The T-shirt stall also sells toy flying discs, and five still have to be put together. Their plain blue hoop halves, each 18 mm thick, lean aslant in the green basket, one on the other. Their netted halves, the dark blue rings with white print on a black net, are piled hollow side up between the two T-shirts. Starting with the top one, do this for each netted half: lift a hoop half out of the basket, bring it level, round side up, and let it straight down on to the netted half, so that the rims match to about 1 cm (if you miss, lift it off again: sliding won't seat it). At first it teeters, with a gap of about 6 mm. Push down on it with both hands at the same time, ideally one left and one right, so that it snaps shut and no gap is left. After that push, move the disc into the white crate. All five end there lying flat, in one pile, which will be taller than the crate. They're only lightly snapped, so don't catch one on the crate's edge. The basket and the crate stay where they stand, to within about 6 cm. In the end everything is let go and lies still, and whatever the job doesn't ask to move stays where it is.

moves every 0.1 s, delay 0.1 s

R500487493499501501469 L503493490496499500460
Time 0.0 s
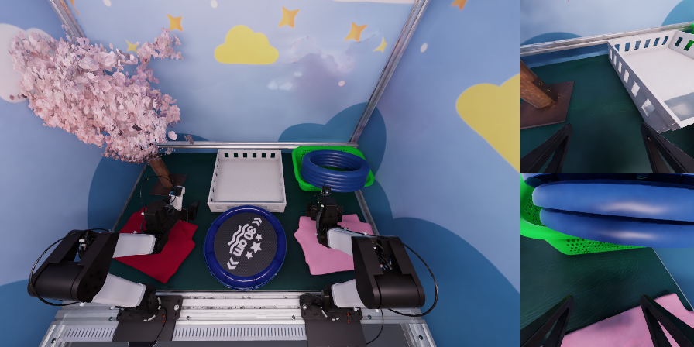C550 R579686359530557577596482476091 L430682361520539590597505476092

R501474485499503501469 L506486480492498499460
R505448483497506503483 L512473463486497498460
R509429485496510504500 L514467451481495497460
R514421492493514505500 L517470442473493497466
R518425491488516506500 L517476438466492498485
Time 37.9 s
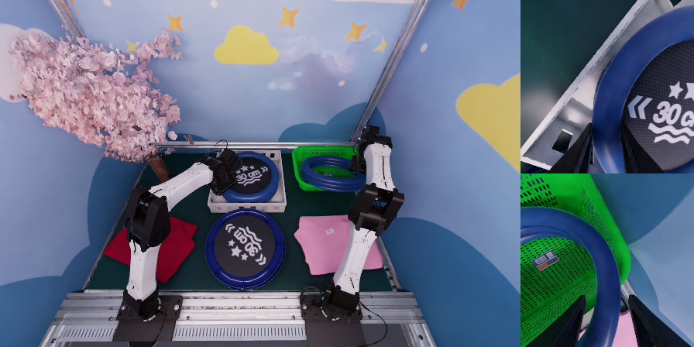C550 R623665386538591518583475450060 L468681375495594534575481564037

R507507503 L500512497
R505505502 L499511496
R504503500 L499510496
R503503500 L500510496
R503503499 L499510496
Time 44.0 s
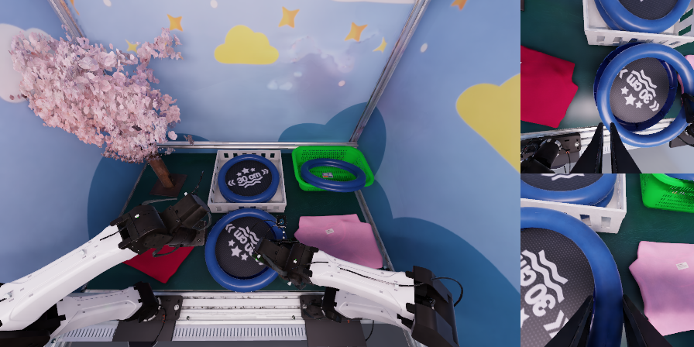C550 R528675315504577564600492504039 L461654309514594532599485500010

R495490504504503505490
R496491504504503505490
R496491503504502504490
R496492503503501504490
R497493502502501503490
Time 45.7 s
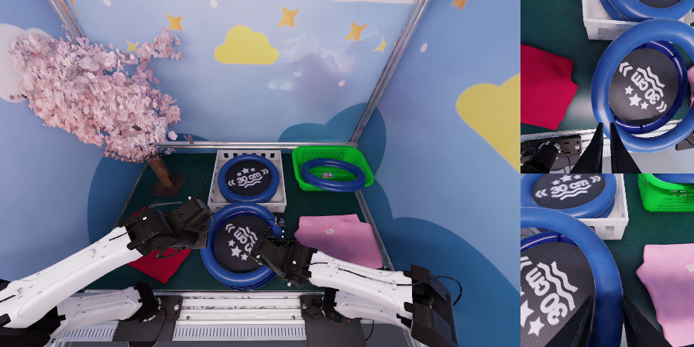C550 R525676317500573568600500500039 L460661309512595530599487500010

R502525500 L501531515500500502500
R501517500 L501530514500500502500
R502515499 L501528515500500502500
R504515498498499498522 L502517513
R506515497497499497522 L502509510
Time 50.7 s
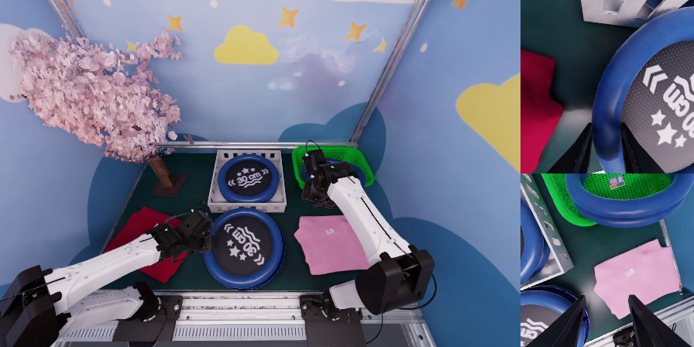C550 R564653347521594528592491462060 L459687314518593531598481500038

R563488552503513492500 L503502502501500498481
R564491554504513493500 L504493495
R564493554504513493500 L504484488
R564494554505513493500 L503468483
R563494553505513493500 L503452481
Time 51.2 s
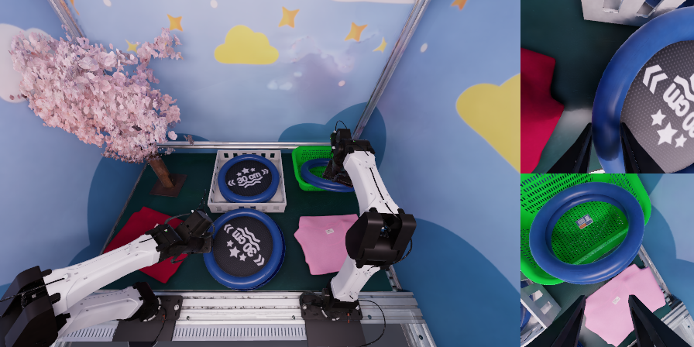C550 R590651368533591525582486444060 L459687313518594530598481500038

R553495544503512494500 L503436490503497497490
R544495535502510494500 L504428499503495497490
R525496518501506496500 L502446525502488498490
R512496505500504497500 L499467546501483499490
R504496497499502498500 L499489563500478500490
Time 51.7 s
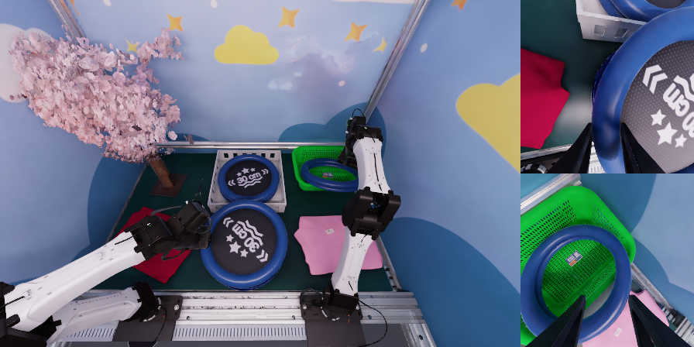C550 R608652384541588523573484434060 L461667314519593533598479503038

R503495500 L501495571500477500490
R503494502501502498500 L509489575504478497490
R503494503502502498500 L514482581507477495490
R503497503 L515481583509477495490
R501501501 L515482583508476496490
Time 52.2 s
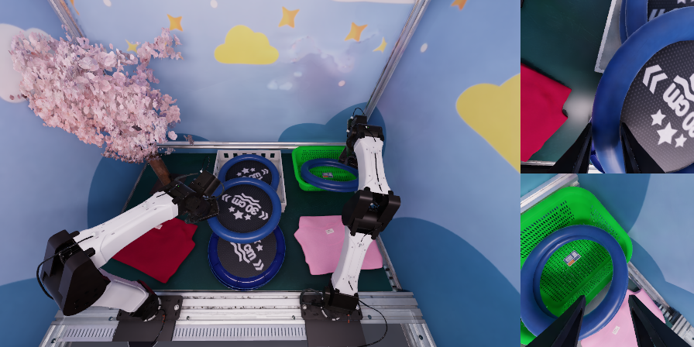C550 R608650384542588523572483433060 L461671340505595530594485532038

R501502501 L514485579508477497490
R500502501 L512486575506477498490
R500502501 L508487560505479499490
R500502501 L505487548504482499490
R500502501 L499487525502487500490
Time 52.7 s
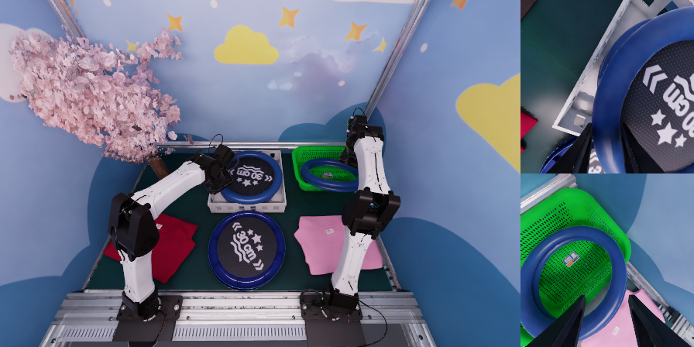C550 R609650384543588522572482432060 L468671371498593536583481553038

R499502501 L497487510502492500490
R499502501 L496487501502495500490
R500502500 L497487501503496500490
L498486503503497500490
L498486504504497500490
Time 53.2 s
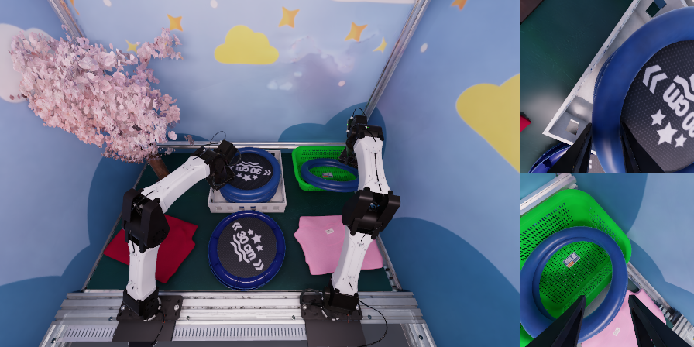C550 R609650384543588523571483432060 L467671375495594534579482559038

L499486504504497499490
L500489504504498499490
L501491503
L501492502
L501492501
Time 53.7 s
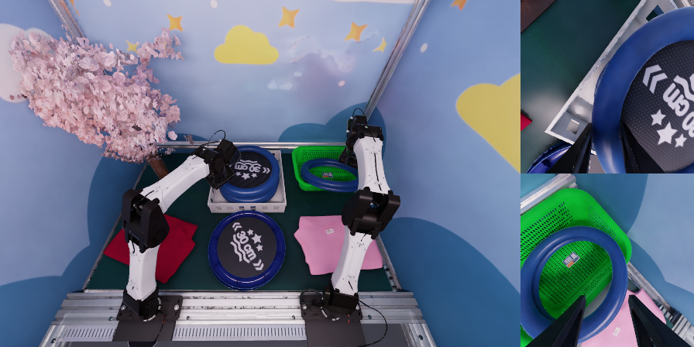C550 R609651384543588522571483432060 L467669375494593536577482561038

L501494500
L501495500
L501495500
L501495500
L501495500
L501497500
hold
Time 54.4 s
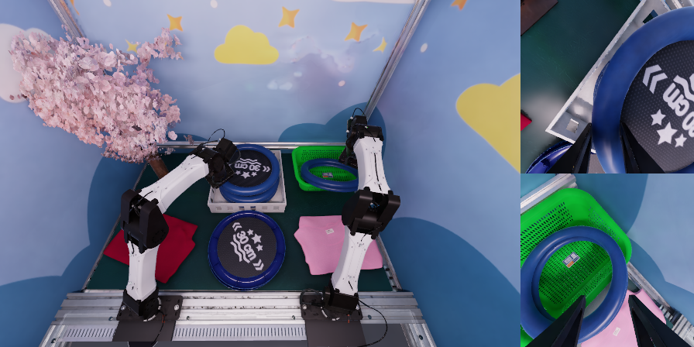C550 R609651384543588522571483432060 L467668376494593537577480561038

hold
hold
L501502500
L501502500
hold
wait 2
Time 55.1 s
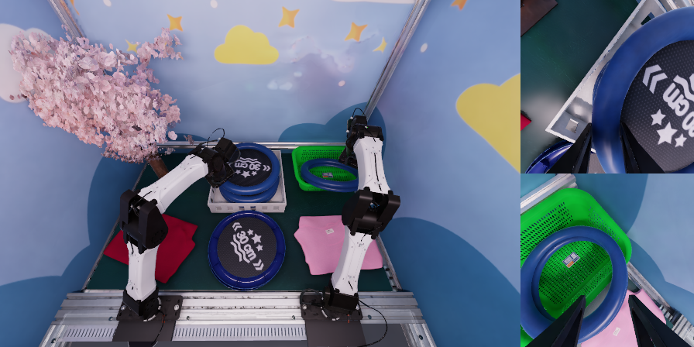C550 R609651384543588522571483432060 L467667376495592538577480560038

L500502499
R509508500496495500500 L501513499498500500490
R518516500492491501500 L502523498496500501490
R530526501488487502500 L502526497496500501490
R538534502485484503500 L502525498497500501490
R531533503488486502500 L501522499
R521528503492488502500 L501519500
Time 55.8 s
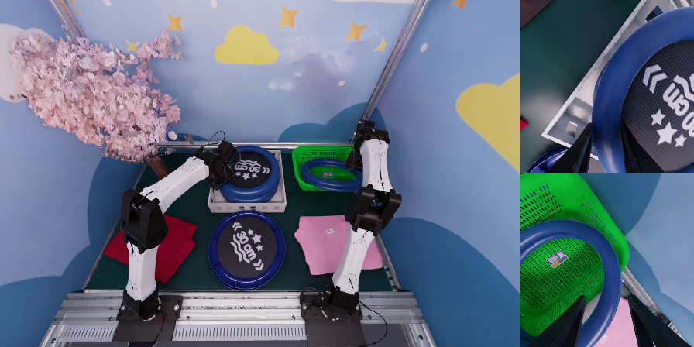C550 R619660384539591516577477441060 L467671376494593537577481561038

R511522504496491501500 L501514500
R508521509499494501500 L501512500
R507522509500496501500 L501511499
R507521510501497501500 L500511498
R507517507 L500511498497499500490
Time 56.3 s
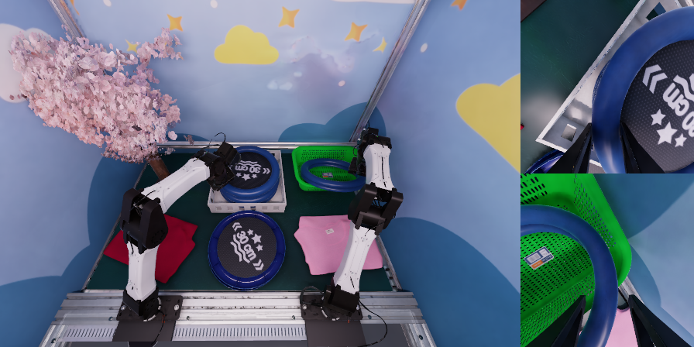C550 R623668385537592513582474449060 L467673376495593538577480561038

R507513506 L500511498497499501490
R505508505 L500510498497500501490
R503506504 L500510498497500501490
R502504503 L500510498
R501504502 L500510498
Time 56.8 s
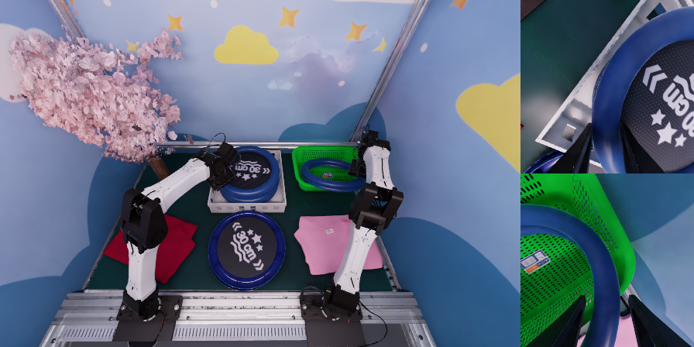C550 R625671386537592515582475449060 L467673376495593537577480561038

R501505501 L500509498
R501504501 L500505498
R502504501 L500501498
R501503500 L500500498
hold
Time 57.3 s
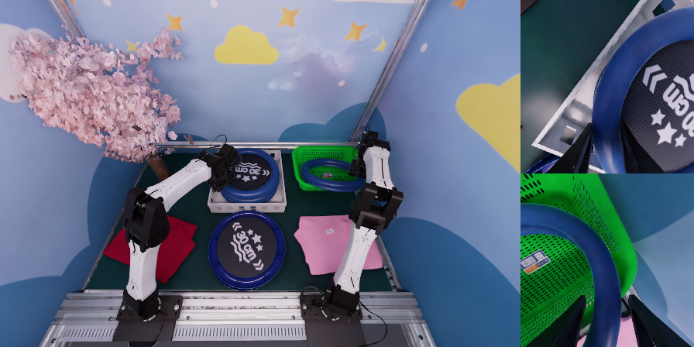C550 R625673386536592514583475450060 L467675376494593536577482561038

hold
hold
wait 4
R500499500500500500460 L500500500
R500499500500500500460 L500502500
R500499500500500500475 L500502500500500500521
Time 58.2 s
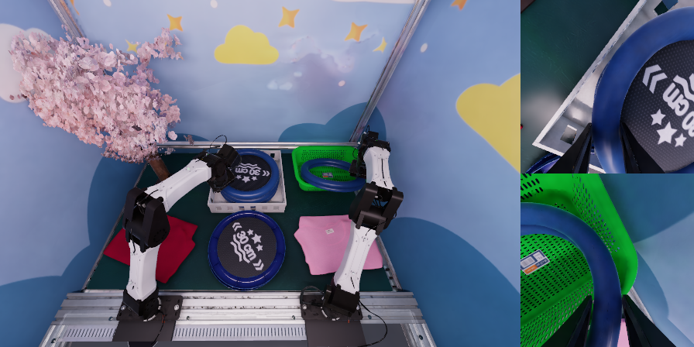C550 R625673386536592515583476450040 L467676375494594535577482561038

R500499500500500499481 L500501500500500500521
R500499500500500499481 L499497499500500500516
R500499500500500499481 L499494498
R500484499503500500490 L500482493
R500469498506500500490 L500470489
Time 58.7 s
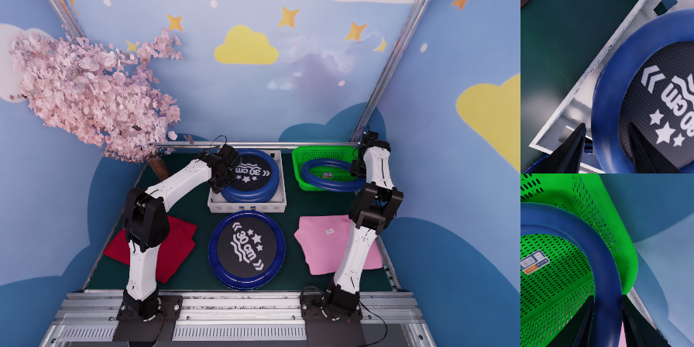C550 R625673386536592515583476450037 L467676376494593535576481562057

R491450490513498500490 L500454478500504501500
R482431482520496501490 L498442469501507501500
R465428471526492501490 L494450452500512501500
R456429472532489501490 L492461441501517501500
R447450472531487501490 L490478432499521503500
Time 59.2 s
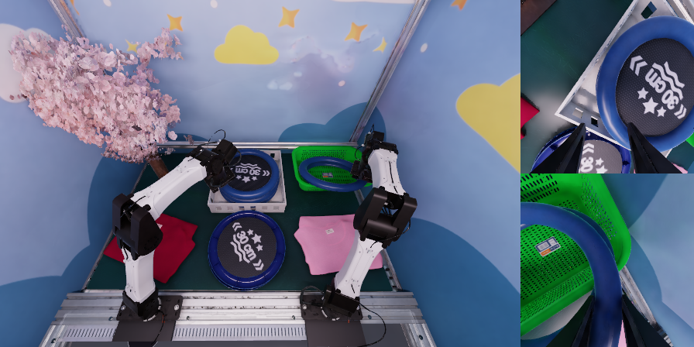C550 R619662376532592524585483451037 L468663367497593537580480557057

R443469476529486501490 L493489433499522503500
R438483477524484501490 L496492440500523502500
R437487474521484501490 L497493441501523502500
R439486469518485501490 L496491442501523501460
R441485465515486501490 L496490441501523501460
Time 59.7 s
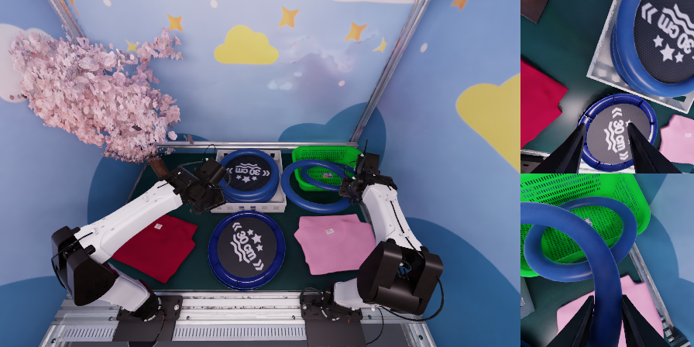C550 R596659356524585547593494463037 L465658339504594535592483535048

R441489461512487501490 L496491440501523501471
R441494457509488501490 L494494438500522503492
R441500453507490502490 L493497443499520504500
R443503449505492502490 L491498450499517504500
R445507450503494502490 L491501469498511504500
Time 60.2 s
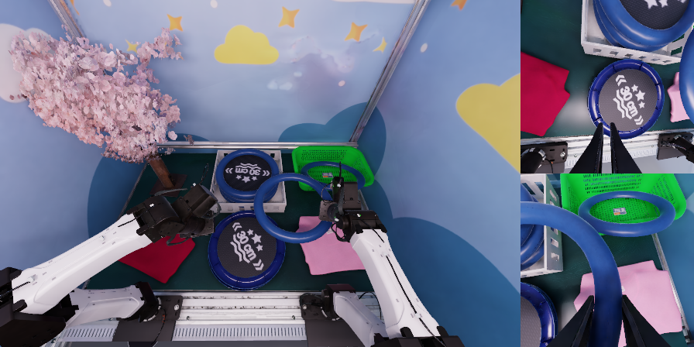C550 R570658337512580559599496486037 L466654316515592535598481508011

R447510453502496502490 L491502483498506504500
R451515461502500502490 L493503493498503504500
R453519468502503502490 L494504495498502504500
R457521478503506503490 L494504496499502504500
R457520486505508504490 L494503497499502503500
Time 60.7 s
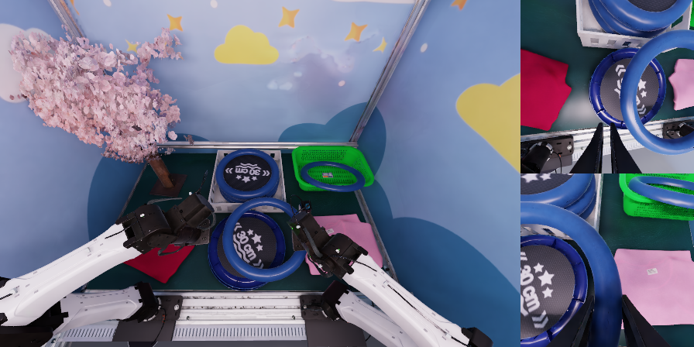C550 R543665319500580559600495507037 L465654310517593534598482502011

R461519494506509505490 L495503498499502503500
R462515500507508506490 L496501499
R476503505508509508490 L498500499
R486495508508508508490
R494490508507507508490
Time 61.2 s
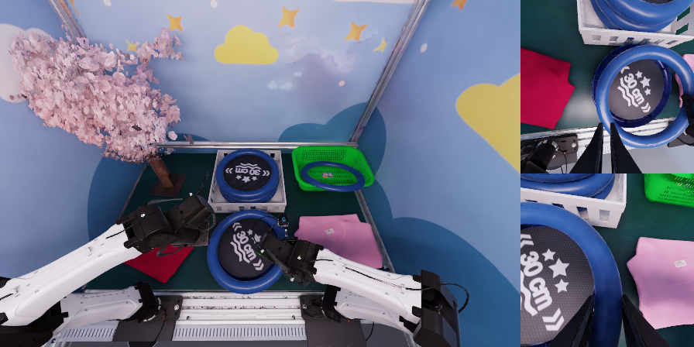C550 R530675314503581558599491507037 L464654309515594532599484500011

R497490507506505506490
R498491505505504505490
R498492505505503504490
R498493504504503503490
R498494503503502503490
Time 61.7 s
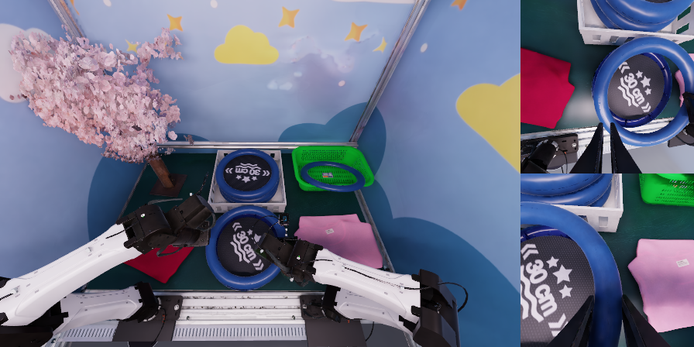C550 R529674315503579561600495502037 L463655309515594532599485500011

R499496501
R499496501
R499498500
hold
hold
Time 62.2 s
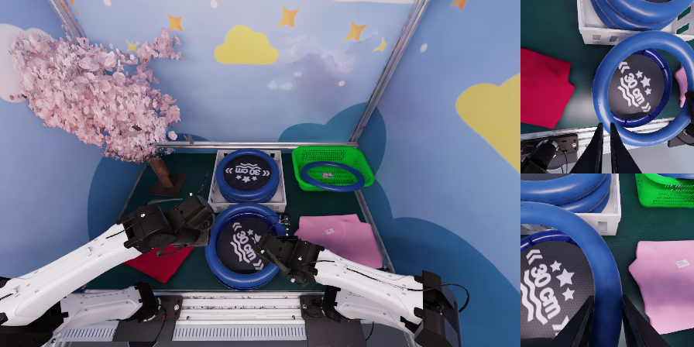C550 R529673315502578563600497500037 L463655309515594532599485500011

hold
R499512500499500501490 L500510503500499500500
R498524500498500503490 L499521505499499501500
R498537502498500503490 L499534508499500502500
R500546503 L499538511499500503500
R497537503 L501540514
R495526503 L504540516500501502500
